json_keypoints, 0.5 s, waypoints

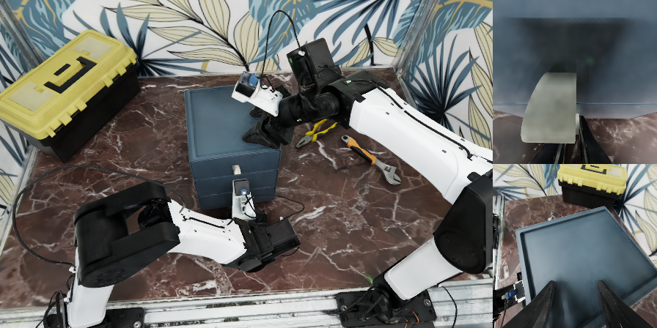R 329 -44 236, 28 69 -67, 95 -32 7, 63. L 248 -6 35, 87 11 -47, 10 -99 -4, 14. Camera -121 1 777, 55 -4 -83, -7 -100 0
{"right": {"points": [295.3, -126.8, 316.4, 289.5, -30.8, 233.4, 368.3, -57.2, 239.1]}, "left": {"points": [143.4, -20.1, 91.8, 250.2, -23.5, 34.5, 246.6, 10.6, 36.0]}}

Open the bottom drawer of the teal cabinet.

{"right": {"points": [292.0, -128.6, 296.4, 280.9, -38.5, 207.6, 359.1, -64.9, 209.5]}, "left": {"points": [97.4, -12.2, 102.5, 199.6, -4.6, 39.2, 197.3, 15.2, 41.2]}}
